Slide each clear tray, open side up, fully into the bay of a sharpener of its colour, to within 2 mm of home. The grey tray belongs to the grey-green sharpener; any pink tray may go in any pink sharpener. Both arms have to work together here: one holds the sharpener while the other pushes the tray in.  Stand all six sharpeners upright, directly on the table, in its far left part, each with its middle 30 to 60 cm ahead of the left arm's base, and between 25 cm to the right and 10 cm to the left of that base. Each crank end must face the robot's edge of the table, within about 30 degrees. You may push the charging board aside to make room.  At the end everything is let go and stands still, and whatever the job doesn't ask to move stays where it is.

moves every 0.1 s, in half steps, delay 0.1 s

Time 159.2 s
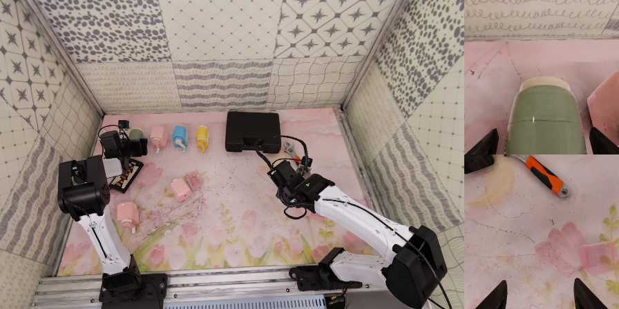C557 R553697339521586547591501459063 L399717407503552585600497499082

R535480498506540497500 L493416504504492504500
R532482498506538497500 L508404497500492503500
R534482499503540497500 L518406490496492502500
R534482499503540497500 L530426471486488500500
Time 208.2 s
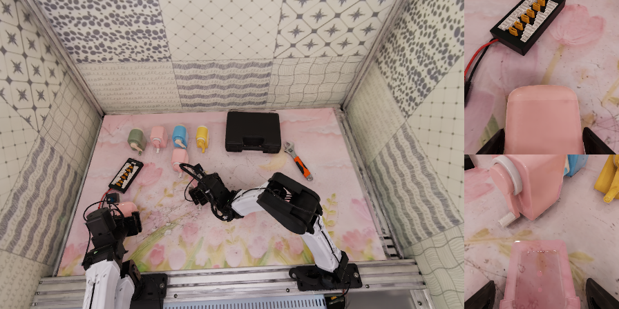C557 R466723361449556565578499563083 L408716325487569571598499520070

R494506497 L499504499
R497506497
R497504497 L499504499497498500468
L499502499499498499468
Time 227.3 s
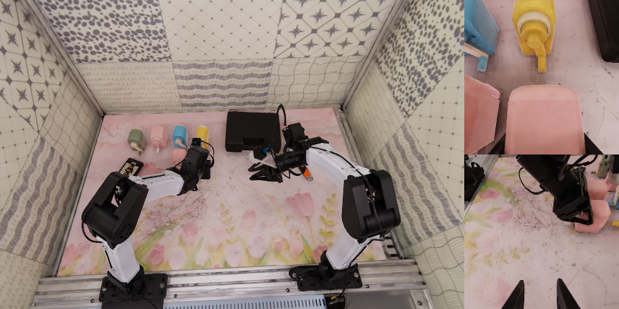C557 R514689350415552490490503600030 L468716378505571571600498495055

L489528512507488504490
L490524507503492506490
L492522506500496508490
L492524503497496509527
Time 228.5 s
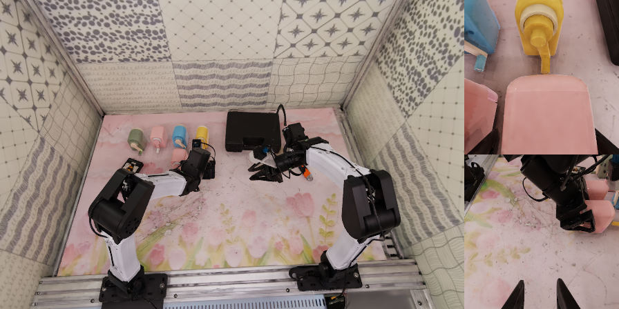C557 R514689350415552490490503600030 L468720379503570572600498498080

L493474502507494501500
L499450504507496498500
L503426508510496495500
L506396505510498495500
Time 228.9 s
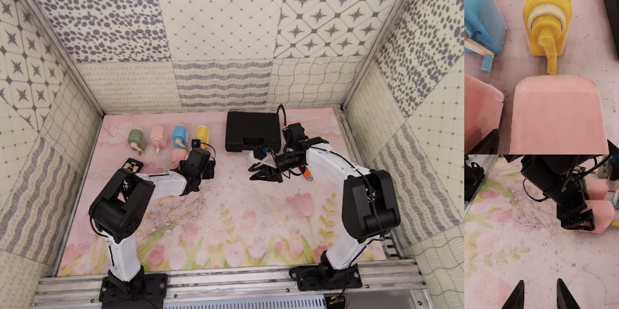C557 R514689350415552490490503600030 L466720379500569572600501500080

L506370503508498494500
L504370476506498497500
L498384449
L495434435496500502500
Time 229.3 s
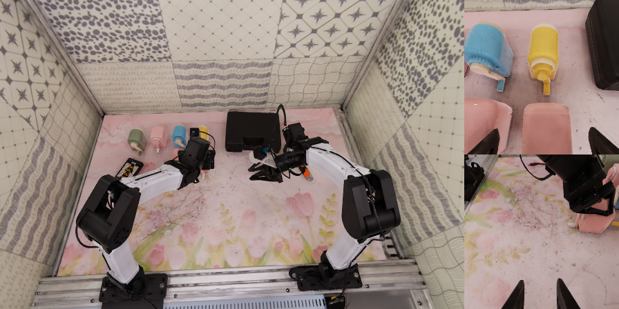C557 R514689350415552490490503600030 L468702381501565576600499500080

L494472442493500502500
L490500452493500502500
L490512458492500503500
L493506461
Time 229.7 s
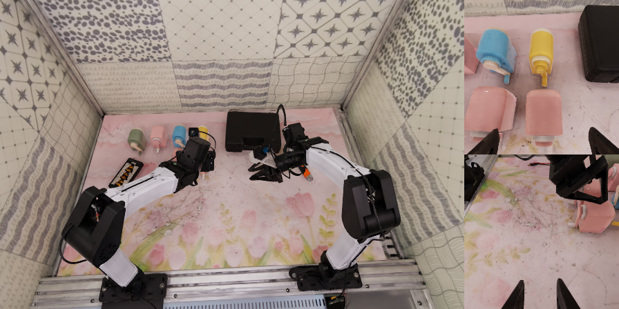C557 R514689350415552490490503600030 L468697374501567574600500499080

L496492466
L495488468
L495490468500500497500
L495490476
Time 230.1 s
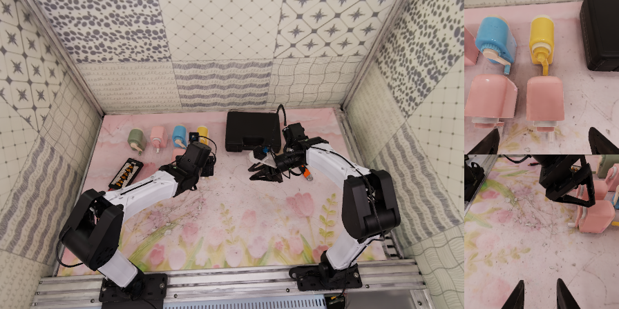C557 R514689350415552490490503600030 L468699371500568573600501498080

L495492482
L495490485
L497490486
L497490486
L497490486
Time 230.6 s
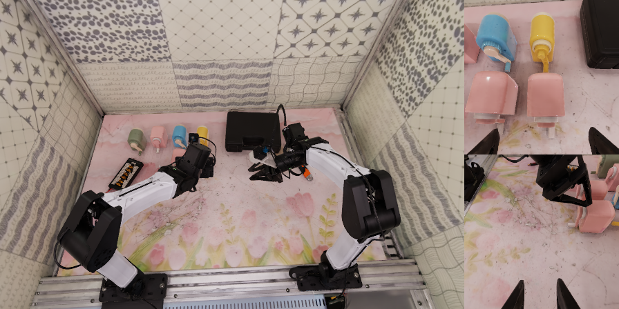C557 R514689350415552490490503600030 L468699370500569573600501498080

L498490487
L498494493
hold
L499504499
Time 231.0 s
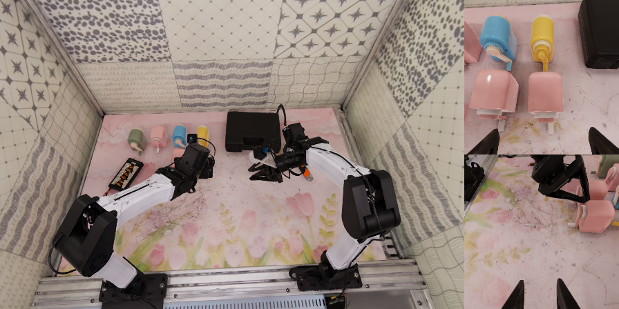C557 R514689350415552490490503600030 L467697368501568573600500499080

hold
hold
hold
hold
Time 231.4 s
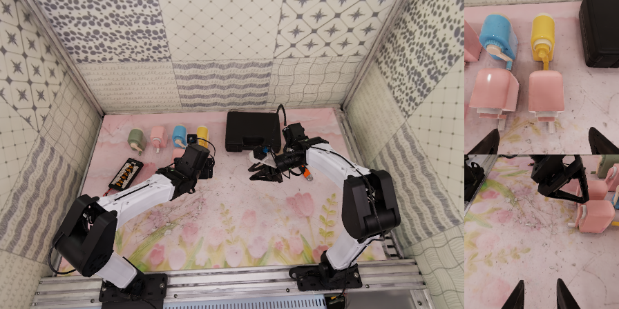C557 R514689350415552490490503600030 L467697368501568573600500499080

hold
hold
hold
hold
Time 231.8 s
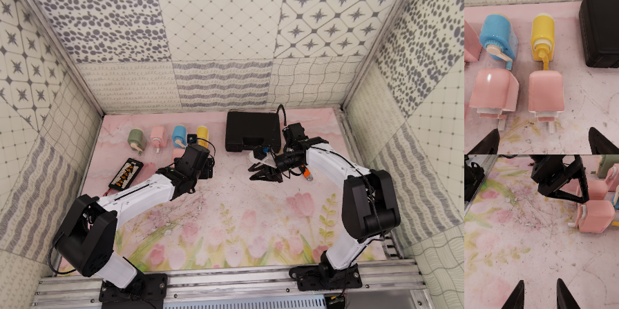C557 R514689350415552490490503600030 L467697368501568573600500499080

hold
hold
hold
hold
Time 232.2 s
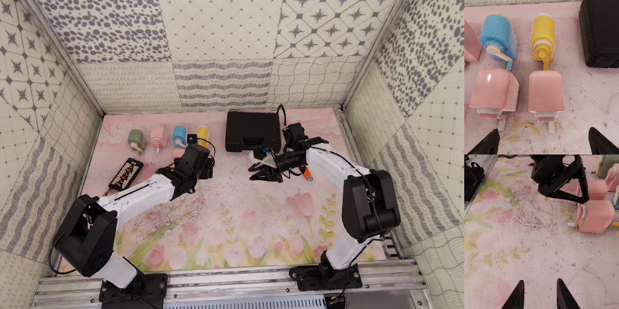C557 R514689350415552491490503600030 L467697368501568573600500499080

hold
hold
